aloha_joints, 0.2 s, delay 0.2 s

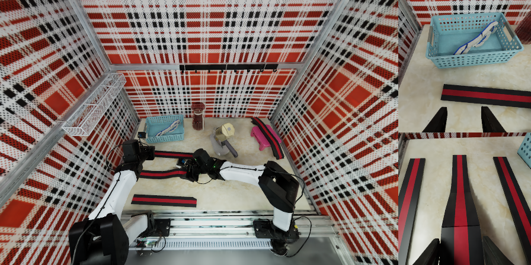R joints 55 113 70 1 -23 -20, 248 154 93, 9 79 -60, 99 -10 1, 49. L joints 11 68 40 -8 9 6, 360 349 167, 81 1 -59, 2 -100 1, 40. Camera -43 58 798, 64 1 -77, 1 -100 0
[0.195, 1.187, 0.702, -0.146, 0.153, 0.101, 0.45, 0.953, 1.966, 1.220, 0.025, -0.399, -0.355, 0.57]

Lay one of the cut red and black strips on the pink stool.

[0.195, 1.187, 0.702, -0.146, 0.153, 0.101, 0.46, 0.896, 1.661, 1.128, -0.038, -0.435, -0.278, 0.41]
